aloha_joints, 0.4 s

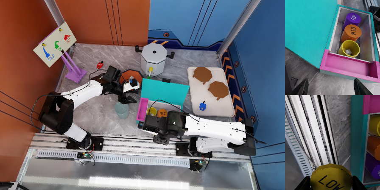R joints 81 72 64 -77 4 2, 43 -97 156, 9 9 -99, 98 -20 7, 58. L joints -26 89 55 -26 47 42, 256 44 130, -1 -80 -59, -99 -8 13, 68. Camera -141 -9 913, 46 1 -89, 6 -100 2
[-0.452, 1.558, 0.955, -0.452, 0.828, 0.741, 0.74, 1.414, 1.249, 1.117, -1.344, 0.064, 0.041, 0.63]

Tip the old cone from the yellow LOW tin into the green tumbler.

[-0.669, 1.549, 1.003, -0.462, 0.642, 0.682, 0.75, 1.409, 1.263, 1.099, -1.337, 0.081, 0.048, 0.60]
